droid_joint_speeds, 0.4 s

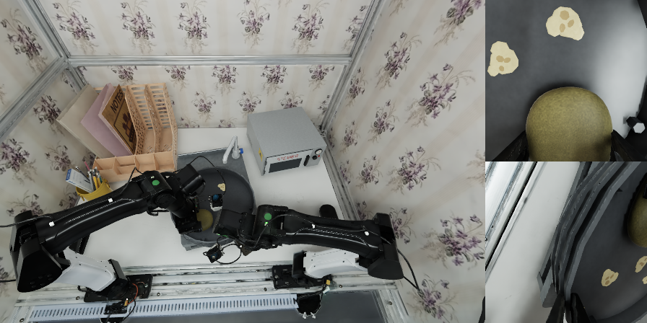R joints 73 66 58 -64 15 -50, 104 -87 160, 35 22 -91, 77 48 41, 5. L joints -54 84 72 -62 9 26, 160 39 157, 5 -29 -95, -99 -16 0, 68. Camera -151 -71 844, 62 -6 -78, -7 -100 2

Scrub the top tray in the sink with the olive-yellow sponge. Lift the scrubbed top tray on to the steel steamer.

[0.00, 0.00, 0.00, 0.00, 0.00, 0.00, 1.00, 0.04, 0.41, 0.37, 0.16, -0.03, 0.05, 0.69]
